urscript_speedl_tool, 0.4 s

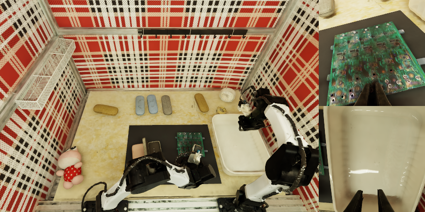R 431 720 452, -2 99 16, 99 0 11, 20. L 184 873 375, 13 48 87, 97 13 -21, 9. Camera 895, 1 77 64, 100 -1 0

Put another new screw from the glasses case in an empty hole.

speedl(in_tool([0.000, 0.000, 0.000, 0.00, 0.00, 0.00]), a=5) # right
rq_move(200) # right
speedl(in_tool([0.062, -0.012, -0.031, -0.11, -0.05, 0.01]), a=5) # left
rq_move(231) # left
